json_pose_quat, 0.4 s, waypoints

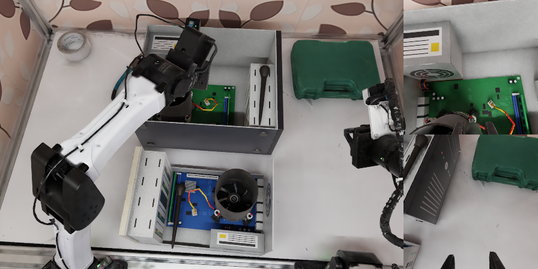R 267 -297 258, 68 12 -72, 17 -99 -1, 29. L 468 46 200, 66 -6 -75, -15 -99 -5, 17. Camera -3 1 857, 41 2 -91, 0 -100 -2
{"right": {"position": [0.267, -0.297, 0.258], "rotation": [0.034, -0.924, -0.076, -0.372], "gripper": 0.029}, "left": {"position": [0.468, 0.046, 0.200], "rotation": [0.002, 0.933, -0.081, 0.351], "gripper": 0.017}}

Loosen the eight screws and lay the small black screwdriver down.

{"left": {"position": [0.463, 0.051, 0.195], "rotation": [-0.026, 0.933, -0.001, 0.358], "gripper": 0.000}}
